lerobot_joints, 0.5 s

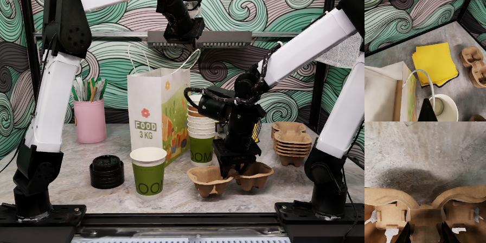R joints 61 74 35 -40 12 46, 139 -125 52, 28 7 -96, 24 -97 0, 36. L joints -48 109 124 -58 -16 -15, 366 -38 343, 67 -34 -66, -45 -89 1, 0. Camera -586 6 403, 96 -1 -28, -1 -100 0
{"right_j1.pos": 61.1, "right_j2.pos": 74.3, "right_j3.pos": 35.5, "right_j4.pos": -40.1, "right_j5.pos": 11.6, "right_j6.pos": 46.0, "right_grip.pos": 38, "left_j1.pos": -47.9, "left_j2.pos": 109.2, "left_j3.pos": 123.8, "left_j4.pos": -57.8, "left_j5.pos": -15.7, "left_j6.pos": -15.3, "left_grip.pos": 0}

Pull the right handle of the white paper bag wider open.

{"right_j1.pos": 61.8, "right_j2.pos": 77.1, "right_j3.pos": 34.5, "right_j4.pos": -35.0, "right_j5.pos": 14.1, "right_j6.pos": 47.4, "right_grip.pos": 36, "left_j1.pos": -48.0, "left_j2.pos": 110.4, "left_j3.pos": 122.7, "left_j4.pos": -57.8, "left_j5.pos": -16.5, "left_j6.pos": -15.6, "left_grip.pos": 0}
